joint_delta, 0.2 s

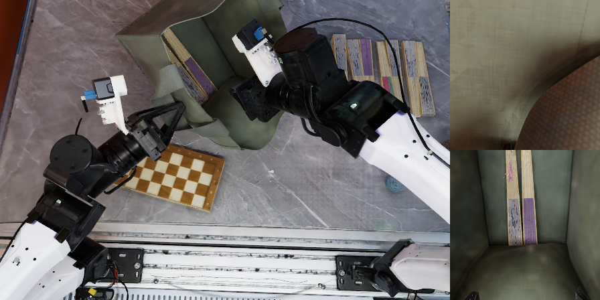R joints 42 87 77 -31 -4 -1, 320 -4 236, 53 55 -64, 70 -71 -4, 64. L joints -26 43 23 19 19 -50, 254 118 252, 71 -71 -3, -43 -46 77, 18. Camera -2 22 817, 31 2 -95, 3 -100 -1

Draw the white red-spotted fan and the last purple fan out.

R512554506575511514501 L500500500500500500482
